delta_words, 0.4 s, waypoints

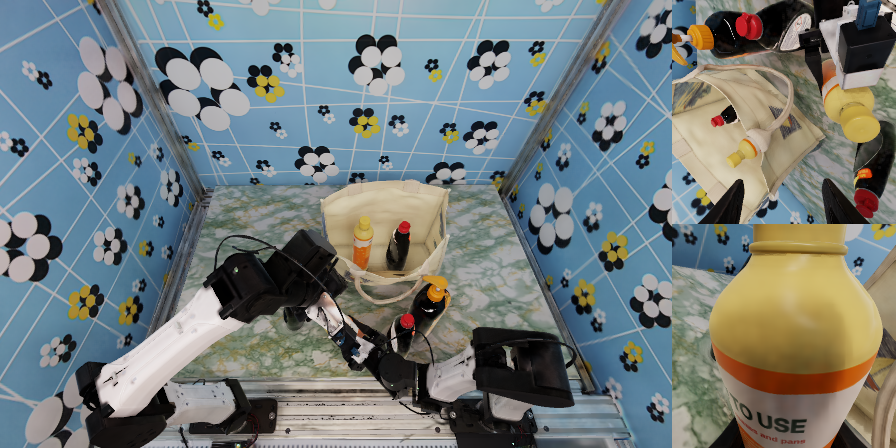R 24 784 288, -63 16 76, 65 -43 63, 45. L -8 591 290, 45 81 36, -70 58 -43, 56. Camera 898, 0 79 62, 100 0 0

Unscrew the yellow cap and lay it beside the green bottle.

R right 2 up 20 near 4 tipaway 1 tipleft 4 close 45 L left 13 down 21 near 31 cw 9 tipleft 9 open 1
